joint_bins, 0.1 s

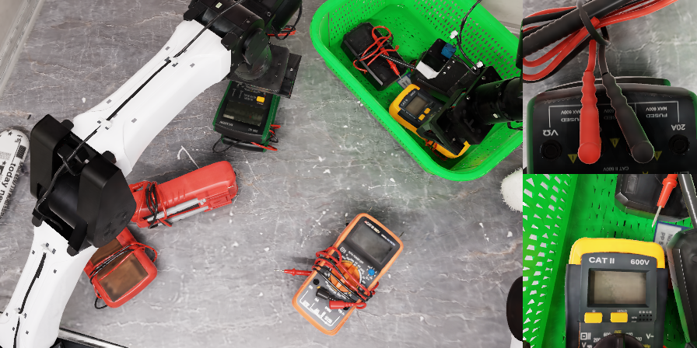R joints 4 139 128 -65 -23 -58, 521 -201 78, 18 41 -90, 90 -44 -2, 83. L joints -22 144 135 -64 -3 -20, 518 102 62, 29 -5 -96, -4 -100 4, 83. Camera 153 3 750, 28 7 -96, 25 -97 0

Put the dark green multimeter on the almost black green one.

128 128 128 128 128 128 241 128 128 126 129 128 127 221
